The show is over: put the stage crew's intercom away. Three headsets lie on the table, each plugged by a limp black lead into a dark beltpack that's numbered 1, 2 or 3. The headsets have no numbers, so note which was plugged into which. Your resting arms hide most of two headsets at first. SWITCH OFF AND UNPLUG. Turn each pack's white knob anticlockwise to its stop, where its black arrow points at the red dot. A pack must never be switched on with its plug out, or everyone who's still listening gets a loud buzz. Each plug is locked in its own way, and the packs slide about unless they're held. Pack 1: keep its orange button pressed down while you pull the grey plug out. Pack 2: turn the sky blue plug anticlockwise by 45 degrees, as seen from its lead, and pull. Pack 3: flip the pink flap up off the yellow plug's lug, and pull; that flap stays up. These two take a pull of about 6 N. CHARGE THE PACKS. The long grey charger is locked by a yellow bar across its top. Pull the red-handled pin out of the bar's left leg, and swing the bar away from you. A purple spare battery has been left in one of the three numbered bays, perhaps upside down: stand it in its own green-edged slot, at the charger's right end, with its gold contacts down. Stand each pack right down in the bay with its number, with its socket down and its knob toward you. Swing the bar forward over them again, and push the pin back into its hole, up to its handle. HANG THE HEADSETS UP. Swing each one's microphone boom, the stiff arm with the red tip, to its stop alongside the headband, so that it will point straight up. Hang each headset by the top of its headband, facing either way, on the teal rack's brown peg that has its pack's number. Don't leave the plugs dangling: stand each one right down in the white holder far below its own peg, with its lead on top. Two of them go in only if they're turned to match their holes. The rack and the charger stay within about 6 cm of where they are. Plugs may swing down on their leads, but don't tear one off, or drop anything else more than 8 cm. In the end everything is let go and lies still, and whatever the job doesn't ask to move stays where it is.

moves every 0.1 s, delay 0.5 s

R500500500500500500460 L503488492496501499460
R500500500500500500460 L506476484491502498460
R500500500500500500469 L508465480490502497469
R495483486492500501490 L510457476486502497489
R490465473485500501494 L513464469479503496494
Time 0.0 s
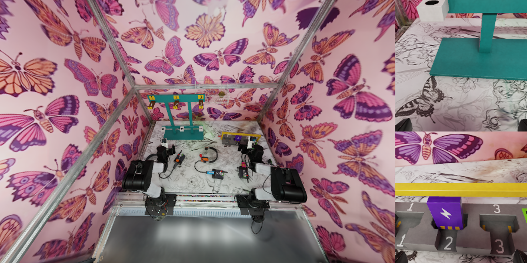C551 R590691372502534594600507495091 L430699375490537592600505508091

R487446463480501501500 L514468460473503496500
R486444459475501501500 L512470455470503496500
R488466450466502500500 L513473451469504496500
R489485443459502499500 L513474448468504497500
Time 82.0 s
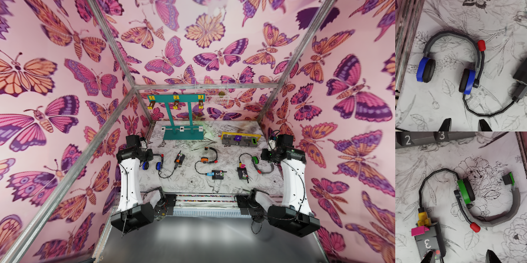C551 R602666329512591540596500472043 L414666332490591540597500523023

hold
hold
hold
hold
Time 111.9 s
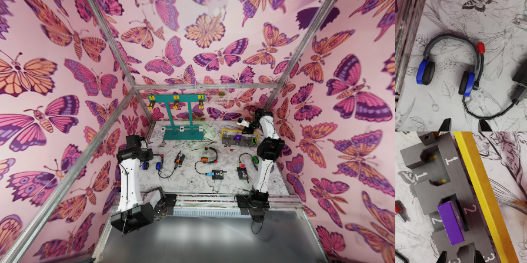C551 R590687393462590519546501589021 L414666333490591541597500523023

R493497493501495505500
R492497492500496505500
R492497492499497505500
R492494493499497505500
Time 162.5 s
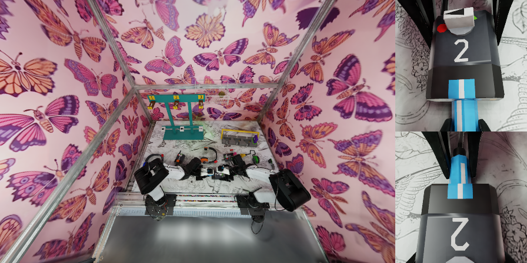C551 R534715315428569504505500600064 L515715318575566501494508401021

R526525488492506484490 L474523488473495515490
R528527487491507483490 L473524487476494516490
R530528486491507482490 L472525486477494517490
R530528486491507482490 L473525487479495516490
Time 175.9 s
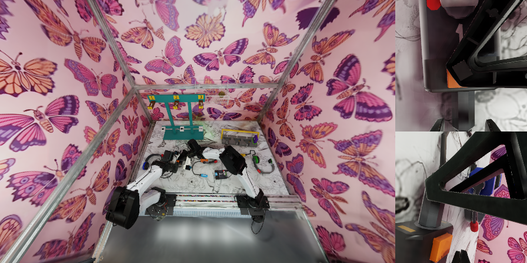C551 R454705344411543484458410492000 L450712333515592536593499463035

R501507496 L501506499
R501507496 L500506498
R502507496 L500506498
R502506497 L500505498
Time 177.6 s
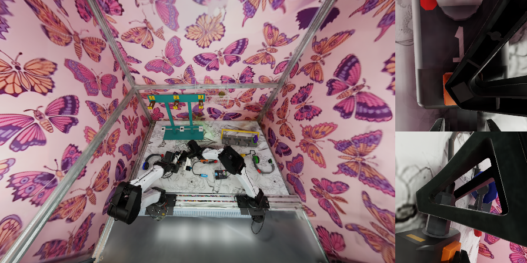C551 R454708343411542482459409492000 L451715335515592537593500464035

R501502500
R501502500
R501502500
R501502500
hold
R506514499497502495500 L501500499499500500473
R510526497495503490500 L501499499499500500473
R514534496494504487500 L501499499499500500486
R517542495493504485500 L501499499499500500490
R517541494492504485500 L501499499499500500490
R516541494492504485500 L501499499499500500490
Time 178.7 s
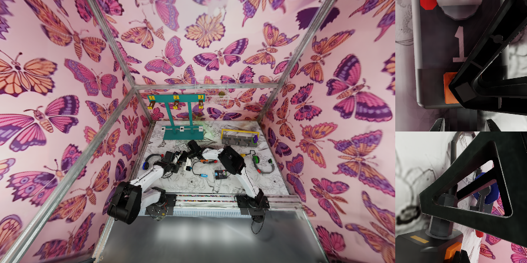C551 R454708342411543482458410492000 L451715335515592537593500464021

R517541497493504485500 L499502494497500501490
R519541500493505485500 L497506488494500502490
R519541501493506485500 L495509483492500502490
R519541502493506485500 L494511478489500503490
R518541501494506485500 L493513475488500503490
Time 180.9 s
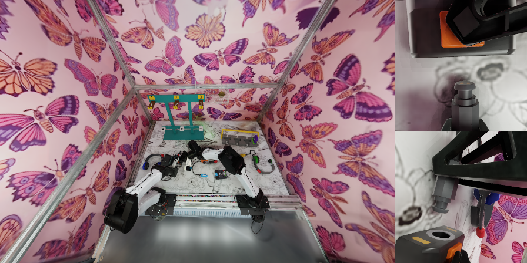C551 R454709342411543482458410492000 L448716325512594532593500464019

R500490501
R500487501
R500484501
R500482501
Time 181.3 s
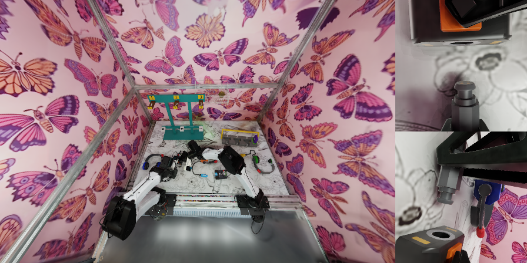C551 R454709342411543482458410492000 L447715325513593535593501464019

R500482501
R499482501 L500499502
R499482502 L500500502
R498483502 L500499502
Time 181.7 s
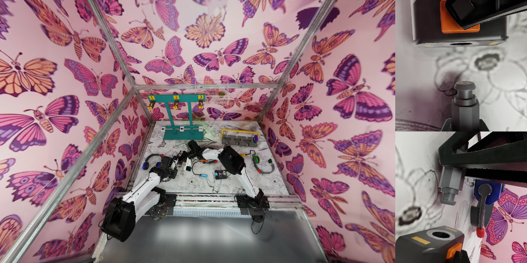C551 R454709342411543482458410492000 L447715324513593535593500464019

R498483502 L501499502
R498482502 L501499502
R498483502 L501499502
R497484503502500502500 L501499502
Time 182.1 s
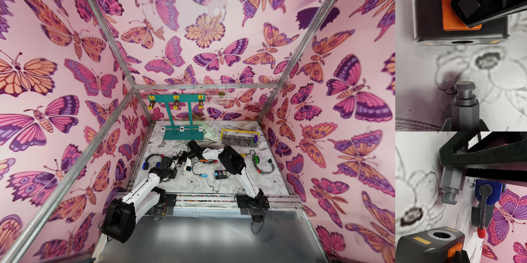C551 R454709342412543481457410493000 L447715324514592536593499464019

R496487503502500503500
R496488504502500504500
R496488504503500504500
R496488504503500504500
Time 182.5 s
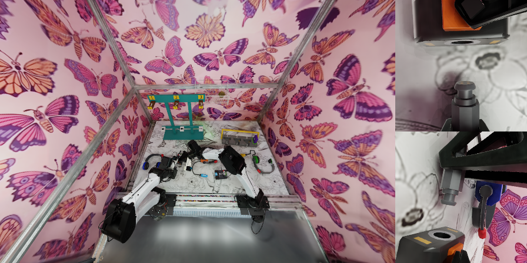C551 R455708342413545481455411495000 L447715325514592536593499464019

R496489504503500504500
R496489503503500504500
R497491503502500503500
R498493502
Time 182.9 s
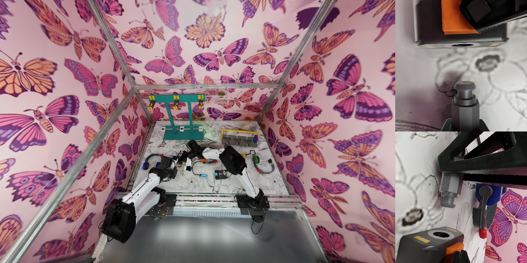C551 R455707342413546481454411496000 L447715325515592537593499464019

R499497501
hold
R500502499
R501502499
R501502499
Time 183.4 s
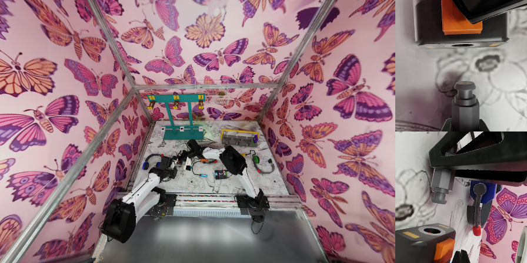C551 R454705342412544482457410493000 L447715325515592537593499464019

R501502499
R501502499
R501502499
hold
R501502499
hold
R511491502500504500540 L500500500500500500517
R522481505501508500540 L500500500500500500517
R530472508501511500540 L500500500500500500513
R522475510502510501540
R524476509501511500540 L499501498
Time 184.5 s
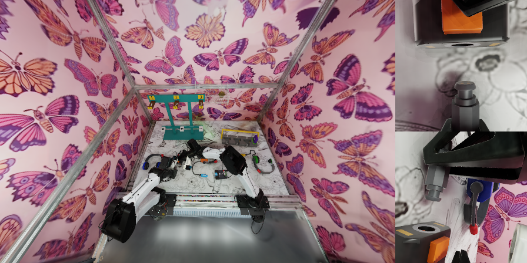C551 R454704343412543482457410493000 L447715325515592536593499464019

R528476504499511498522 L498502495
R538483499496513494505 L499502496
R543490499493514491500 L500501498
R547498499491516488500
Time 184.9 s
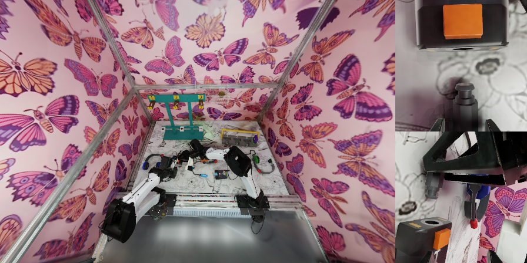C551 R462700342412545488455411498064 L448715326515591538594500465035

R542506499490515487500
R543511498488516484500 L497487495
R545514499486517482500 L495474490
R550517500485519481500 L487464492499498502500
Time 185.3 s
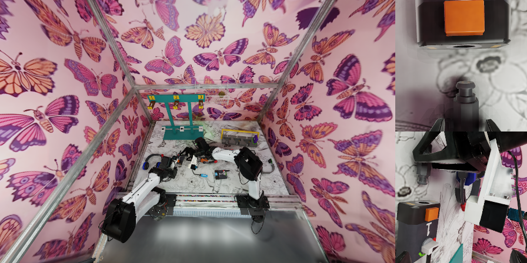C551 R470688341411545497455411501085 L447715325514592537594499465035

R551518500484520480500 L480462496498496503500
R551520499484521479500 L470473500493494506500
R550522499484521479500 L466482502491493507500
R550523498484521478500 L464486507490495507500
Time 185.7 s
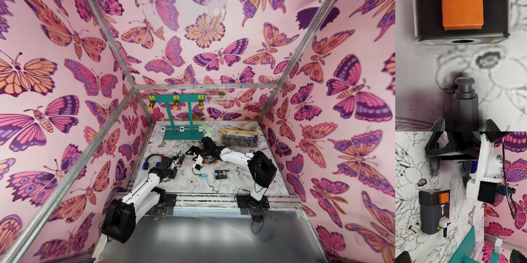C551 R482685339415553505448416515085 L447713324514592536593500464035

R551523499484521478500 L464485510491496507500
R550523498484521478500 L464483514492498506500
R549519499485521479500 L465484515492500505500
R548515500487521480500 L464486515493502504500
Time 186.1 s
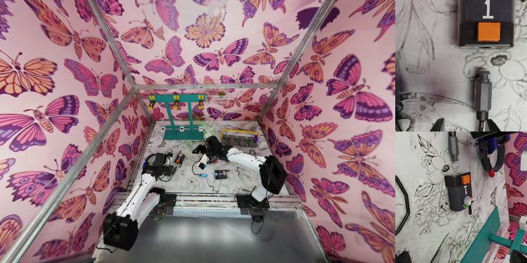C551 R495684339425565513442426535085 L439701326508593537596503472035

R547511502488521480500 L463490515492503504500
R548510502489521480500 L463493515492504504500
R548510501489521479500 L463495515491505503500
R549511500490521479500 L462499515491505503500
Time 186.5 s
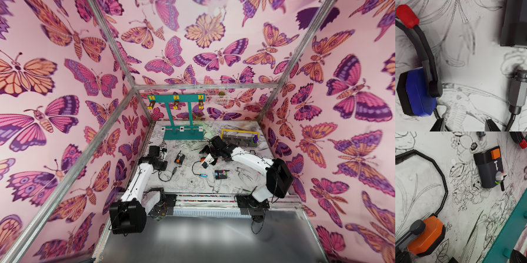C551 R509688338443581516440446558085 L426696332500597526597506478035

R549511500490521479500 L462501515491506502500
R549512501490521478500 L462505515491507502500
R548512502490521478500 L463507514491508501500
R547515504490521478500 L463508514492509500500
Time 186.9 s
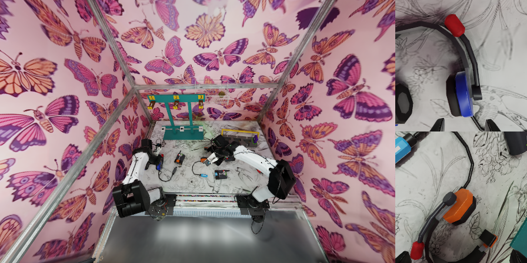C551 R520689339458589518445459573085 L415695338498598519597507477035

R547520504489521477500 L463509514492509499500
R545524506488520477500 L465509513492509499500
R540523507489518479500 L470508511492509499500
R533520507491514482500 L477507506493508498500
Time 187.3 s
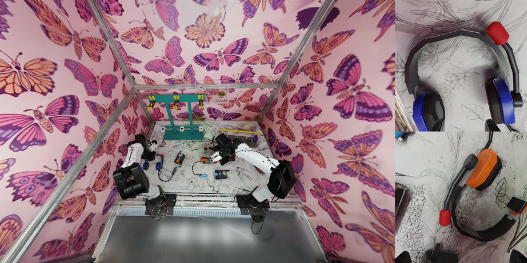C551 R532689340476595519456472585085 L403696345497599511596506472035

R527518507492511484500 L487504500495506498500
R521517506493509486500 L495502496496504499500
R518517506493507488500 L500501494496502499500
R516516504494506489500 L501501496497501499500
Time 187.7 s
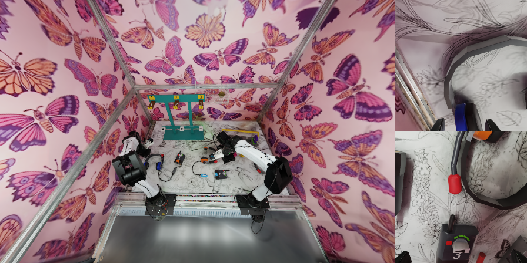C551 R543694344497599514472486595085 L390700352498600504593503463035

R515514503494505490500 L500501497
R514513502494504491500 L500501497
R514513502494504491500 L500501497
R515514502493504491500 L500501498
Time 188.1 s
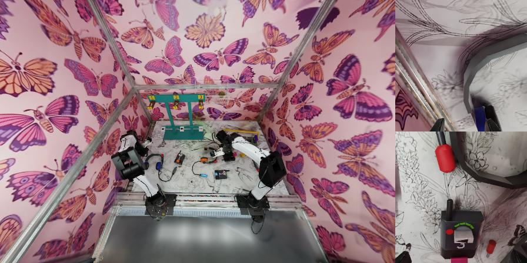C551 R546697347506599511479490597085 L388700353499600502591502460035

R514514500493503491500
R512512498493502492500
R511510495494501493500
R510509495494500494500
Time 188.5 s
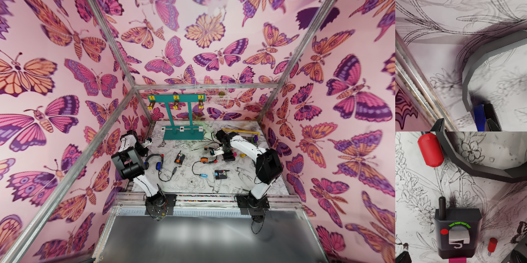C551 R548698349510599510483492598085 L388700352499600501591501459035

R510508494494500494500
R510509494494500495500
R508508495495500495500
R506505496496500497500
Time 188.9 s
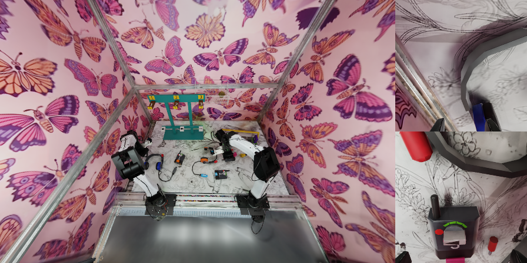C551 R549700351512599509486493599085 L388700352499600500591500459035

R503502498
hold
hold
hold
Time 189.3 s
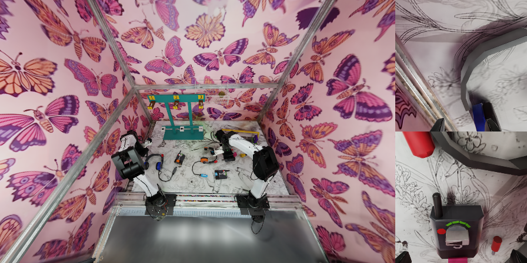C551 R551702350516599505486498599085 L388700352499600500591500459035

hold
hold
R502512501 L501512501
R504521501500501501500 L502522502500501500500
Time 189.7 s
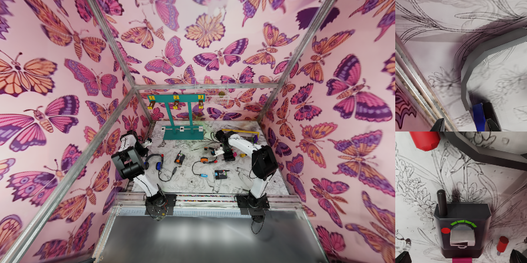C551 R551702349517598503487499599085 L388700352499600500591500459035

R506527501 L503529502
R505528501 L504530501499502499500
R501521502 L504522502
R499517503 L503518503
R499515502 L503516502
R501515501 L503517500
R501515500500500501500 L504516499
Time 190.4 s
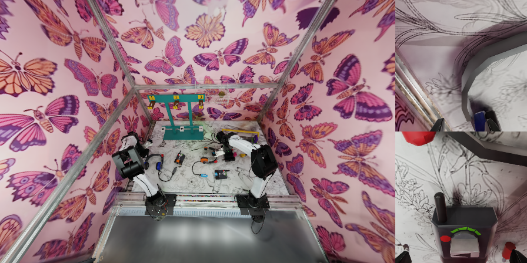C551 R554707349518598502488501599085 L388706352500600499591500459035

R501515500 L504516499
R501514500 L504515499
R501514499 L504515499
R501511499 L504512499
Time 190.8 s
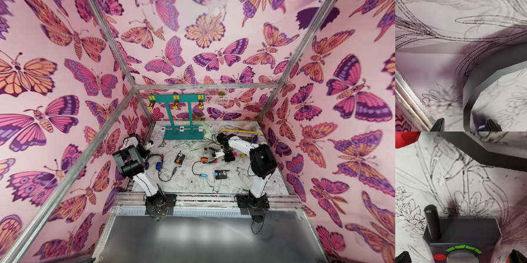C551 R554711350517598503488499599085 L388710352499600500591500459035

R500508498 L505509499
R500506498 L505507498
R500506498 L505507498
R501506497 L505507497
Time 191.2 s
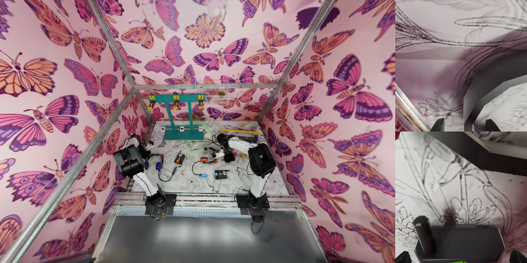C551 R554714350517599503489499599085 L388713353499600500591501459035

R501506497 L506507497
R500504497 L505505497
L503503499
L502501501
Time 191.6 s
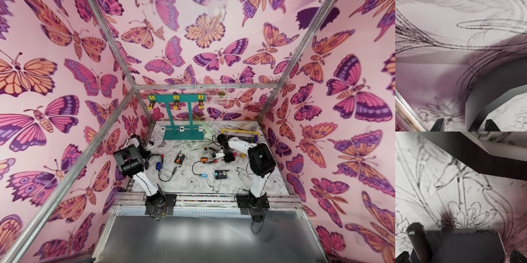C551 R554715351517599503489499599085 L387714353499600500591501459035

L502501501
L502500501
hold
hold
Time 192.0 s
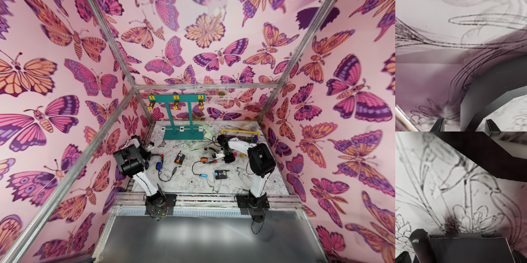C551 R555716350517599503488499599085 L388715352500600499591500459035

hold
hold
R500500499499500501464 L500500500500500500465
R500500499499500501465 L500500500500500500465
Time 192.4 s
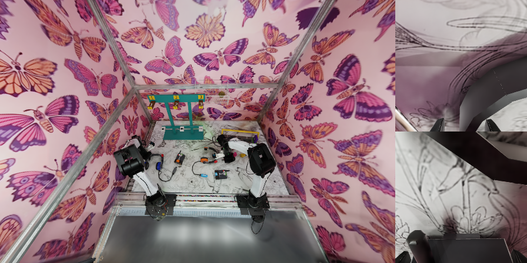C551 R555716350517599503488499599085 L388715352500600500591500458035

R500500500499500500481 L500500500500500500485
R500500499499500500486 L501500499500500500493
R500500499499500500486 L501500499500500500493
R500500499499500500486 L501500499500500500493
hold
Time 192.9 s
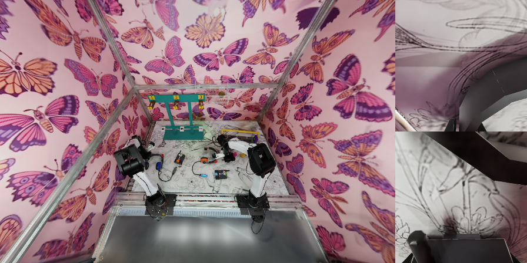C551 R555716350517599503488499599064 L388715352499600500591500458007

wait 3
R502480503502504502490 L501483499
R503461507504507504490 L501467499
R506457514508513506490 L502453501502499500493
R507456522514517507490 L500440506506498502493
R505466519514515506490 L500446507507498502493
R505470521515517507490 L502450508510497502493
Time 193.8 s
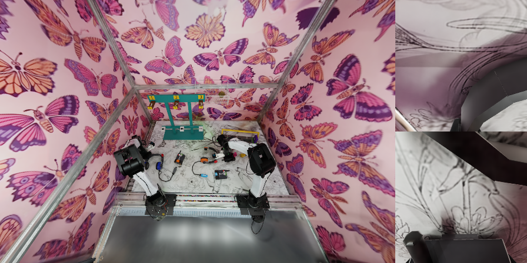C551 R555716350516599502488500599064 L388715352499600500591500458007

R505471525516519508490 L504455510513496502493
R507469531519522510490 L505454513517495502493
R508466535522524511490 L504451518521495503493
R507466537524524512490 L504452520522495504493
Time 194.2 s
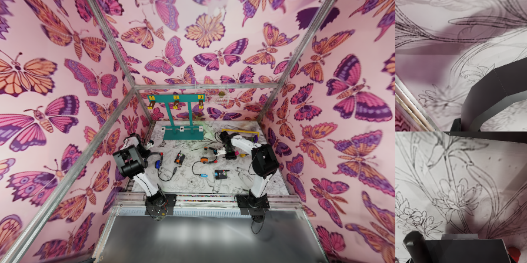C551 R557708353511599504501496600064 L389704353498600502591502458007

R507468537524524512490 L504455521522495503493
R509471535523524513490 L504457522523495503493
R510473535522524513490 L503456522524495502493
R511473535523524513490 L502454523525495503493
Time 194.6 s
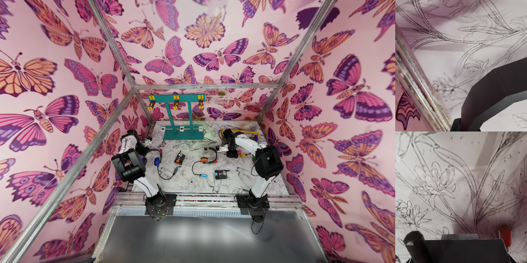C551 R560705357507599510518489598064 L390695355497599512592508461007

R511470536524524513490 L502452525526496503493
R512468536525523514490 L502451526526497503493
R514466537526523514490 L501450526526497502493
R515464537527523514490 L501448526527497502493
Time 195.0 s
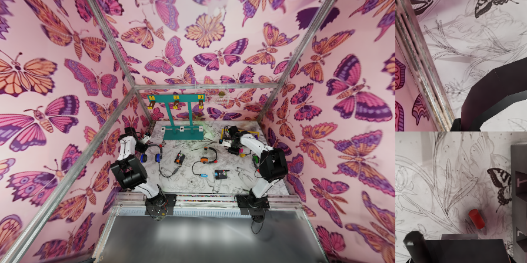C551 R565701364501597523543479588064 L392684359494595530593517467007

R516463538527523514490 L501446526528498502493
R516461537528523515490 L502445526528499503493
R518459538528523515490 L502443527529499503493
R519457536529522516490 L502441528529499503493
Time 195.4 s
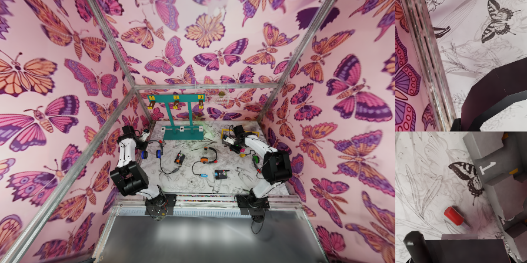C551 R570699368499594533561474575064 L393676362492589544593523472007

R520455536530522516490 L502439527530500503493
R521453534531522516490 L502437527531500503493
R521451534531521515490 L502435526531501503493
R523449533532521515490 L502433526531502503493
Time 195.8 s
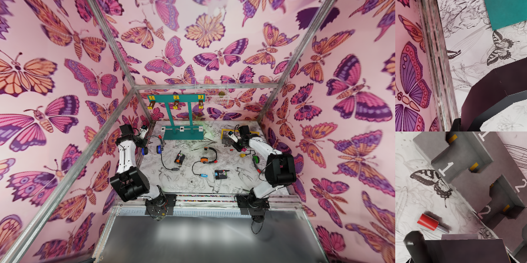C551 R576697373498589546578473557064 L395667367490580559594527478007

R524448532533520515490 L502431525532502503493
R526448529534520516490 L503430524532503503493
R526447527534519515490 L505428523532503503493
R527447526535519515490 L505425522533504504493
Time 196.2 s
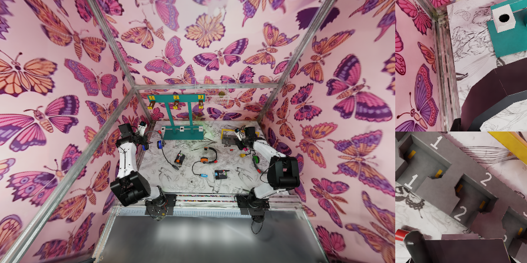C551 R583695377498581558590476536064 L396659372490568572594531483007

R528446524537518515490 L506423521533504504493
R529447523538518515490 L506422519533504504493
R530447522538518514490 L506420518534505504493
R524453525536514511490 L506422516533505505493
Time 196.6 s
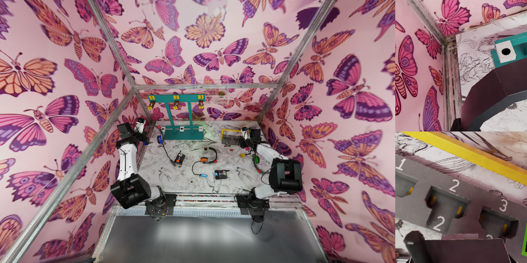C551 R591693379501572569598484514064 L397650377492554584594533488007

R518458527533511507490 L505426513530505505493
R513465526529508505490 L505432511527505505493
R509467522524506503490 L504442507523504504493
R508466519522504501490 L504445507521503504493
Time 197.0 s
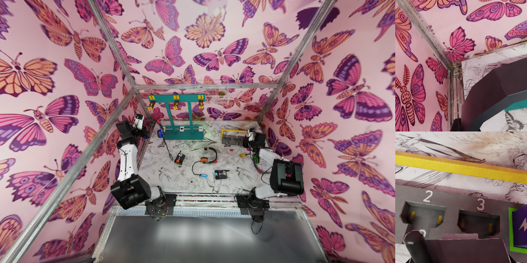C551 R600694380506561579600497494064 L399640383495538593594534491007

R506465519520503500490 L503448506520503504493
R506468520520503499490 L503450506519502503493
R505471520518503498490 L502450505519502503493
R504474518517502499490 L502450504518502504493
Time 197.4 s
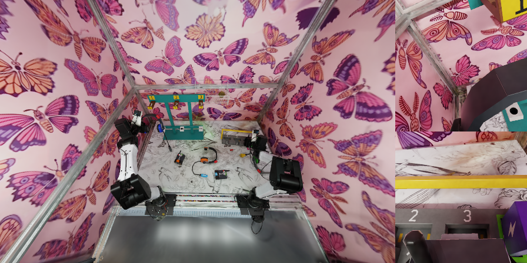C551 R603695383509552585599505486064 L400631386498523597593536493007

R504476516516502499490 L502449503518502504493
R504479516515503499490 L502449502518502504493
R503479514514502499490 L502450501518502504493
R503480512513502499490 L502451500517501504493
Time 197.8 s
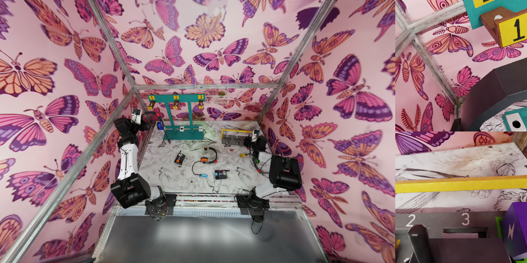C551 R604695385510548587599506486064 L401627388500516599593537494007

R503480510511503499490 L502453499516501504493
R502481507510502500490 L501455499514501504493
R503481506509503500490 L501457498514500504493
R503481506509503500490 L501457498514500504493
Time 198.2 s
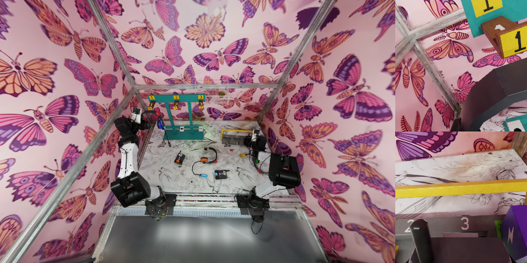C551 R604695387510544589599506486064 L401626389502513599593537493007

R502481506509502500490 L500459498513500504493
R503481506509502499490 L500465498511500503493
R503482506509502499490 L501475498508500503493
R503483506508501499490 L500488498504500502493
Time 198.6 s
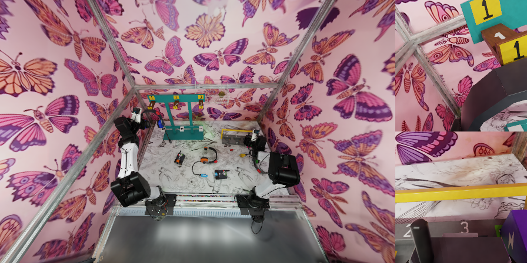C551 R604695387510543590599506486064 L401624390502511599593537494007

R502485505506501499490 L500497498
R501489504504500499490
R501493502
R500495502
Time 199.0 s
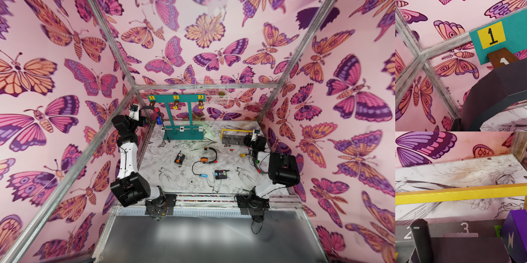C551 R605694388511541591599507485064 L401615390503501600592539497007

R500496501
R500497501
R500497501
R500497501
